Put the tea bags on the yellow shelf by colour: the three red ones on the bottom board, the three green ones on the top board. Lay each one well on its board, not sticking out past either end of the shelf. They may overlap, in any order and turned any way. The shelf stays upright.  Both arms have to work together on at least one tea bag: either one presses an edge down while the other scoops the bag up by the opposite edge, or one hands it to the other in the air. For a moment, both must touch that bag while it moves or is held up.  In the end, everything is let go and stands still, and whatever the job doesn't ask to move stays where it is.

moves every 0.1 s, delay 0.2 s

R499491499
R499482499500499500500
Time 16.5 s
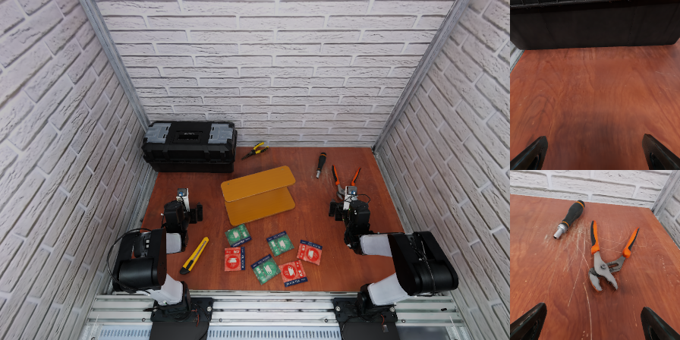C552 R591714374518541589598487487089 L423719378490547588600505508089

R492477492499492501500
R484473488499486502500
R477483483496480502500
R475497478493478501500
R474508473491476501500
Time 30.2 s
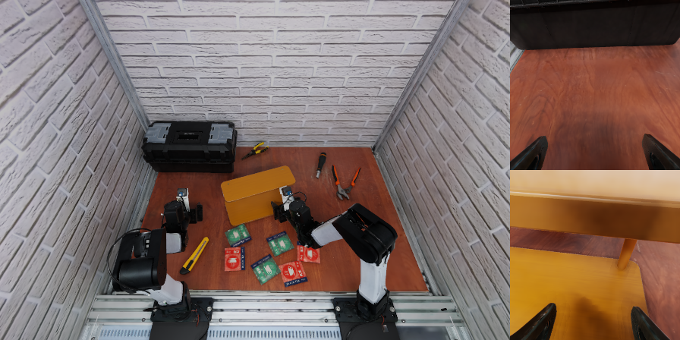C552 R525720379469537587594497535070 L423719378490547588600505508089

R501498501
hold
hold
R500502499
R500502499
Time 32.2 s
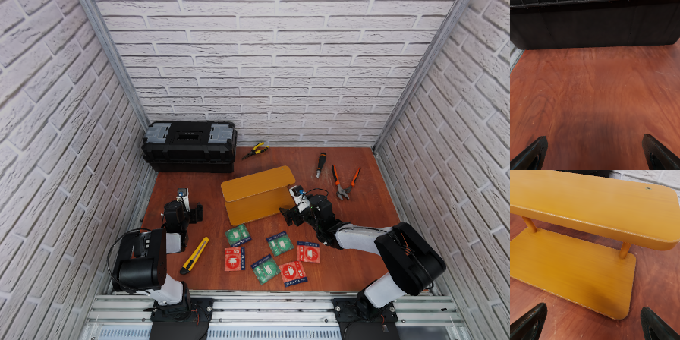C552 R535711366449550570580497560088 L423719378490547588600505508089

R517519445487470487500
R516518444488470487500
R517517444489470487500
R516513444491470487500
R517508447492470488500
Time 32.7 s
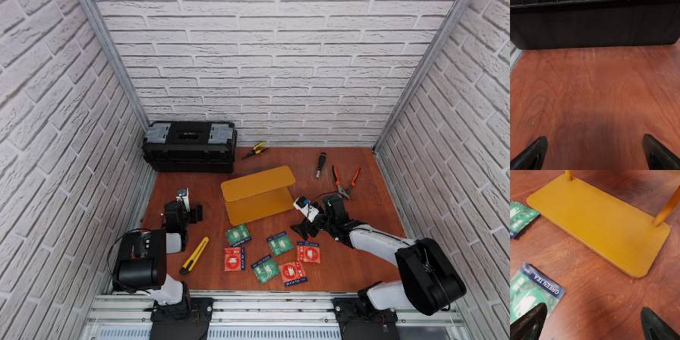C552 R543717352442568544557496582088 L423719378490547588600505508089

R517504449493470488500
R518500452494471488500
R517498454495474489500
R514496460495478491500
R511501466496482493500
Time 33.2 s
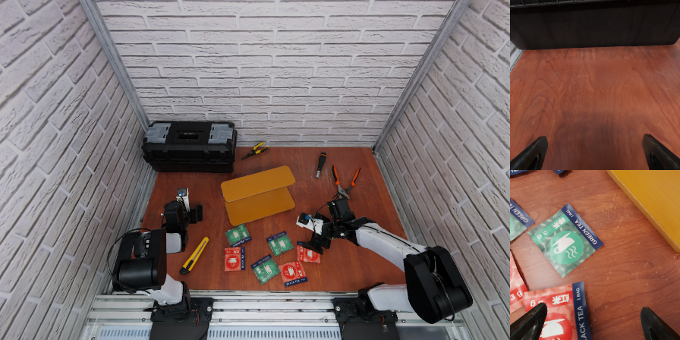C552 R550719339444580521529494596088 L423719378490547588600505508089

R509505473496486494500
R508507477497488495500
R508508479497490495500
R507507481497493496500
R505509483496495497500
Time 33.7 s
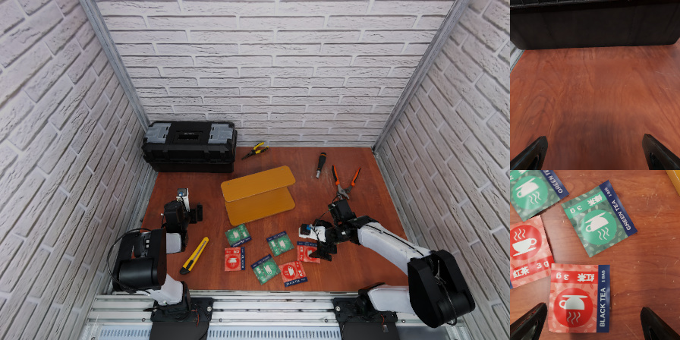C552 R552720333447584512512493599088 L423719378490547588600505508089

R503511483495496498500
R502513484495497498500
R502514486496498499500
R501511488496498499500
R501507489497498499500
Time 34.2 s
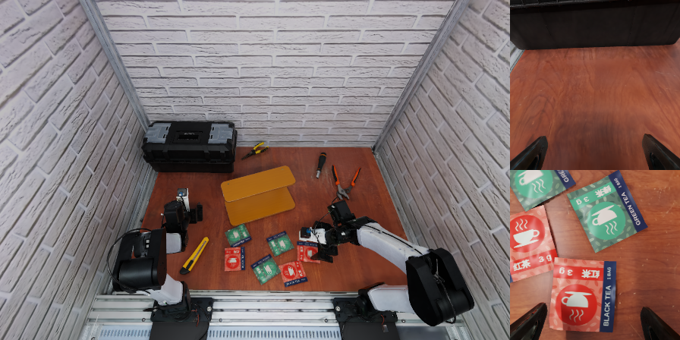C552 R553723331449585510510494599088 L423719378490547588600505508089

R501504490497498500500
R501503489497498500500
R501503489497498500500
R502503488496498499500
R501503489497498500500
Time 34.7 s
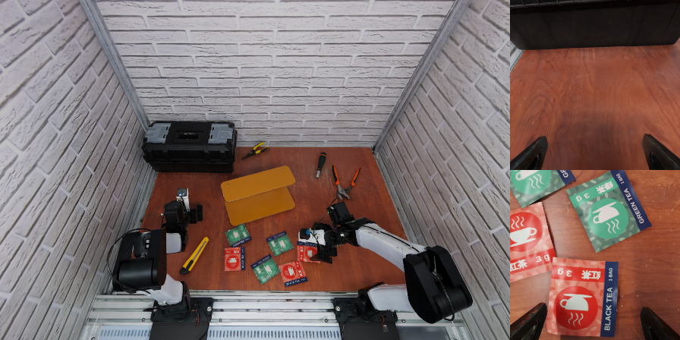C552 R553724331449585510509494599088 L423719378490547588600505508089

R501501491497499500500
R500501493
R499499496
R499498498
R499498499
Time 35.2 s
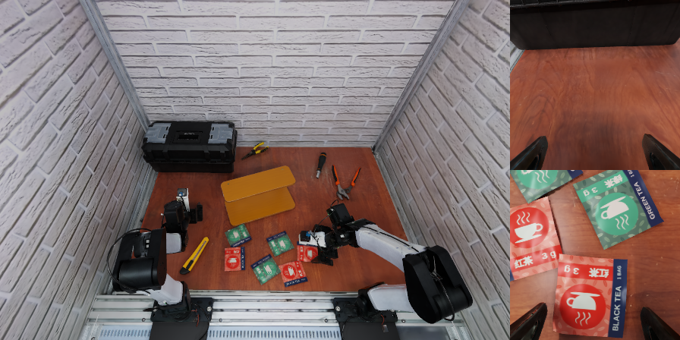C552 R553725329450586508508496600088 L423719378490547588600505508089

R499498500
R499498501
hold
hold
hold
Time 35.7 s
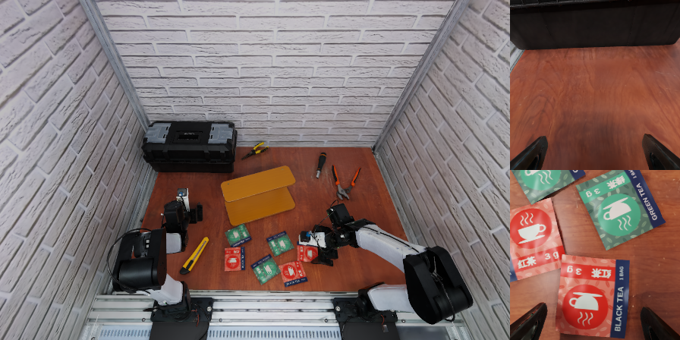C552 R553725329449586507508496600088 L423719378490547588600505508089

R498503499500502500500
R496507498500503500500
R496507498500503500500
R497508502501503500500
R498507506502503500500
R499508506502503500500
